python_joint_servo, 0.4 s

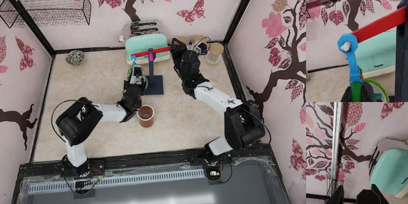R joints 23 86 55 30 13 76, 461 -173 310, 99 13 -3, 0 -24 -97, 40. L joints -47 111 52 57 -48 11, 411 27 193, 100 -1 -1, -1 -98 -22, 11. Camera -133 -28 915, 45 -3 -89, -8 -100 -1
right.servo_j([0.394, 1.506, 0.952, 0.516, 0.236, 1.330])
right.gripper.move(0.040)
left.servo_j([-0.814, 1.937, 0.916, 0.999, -0.830, 0.190])
left.gripper.move(0.011)

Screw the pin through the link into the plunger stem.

left.servo_j([-0.814, 1.936, 0.916, 0.985, -0.813, 0.233])
left.gripper.move(0.000)
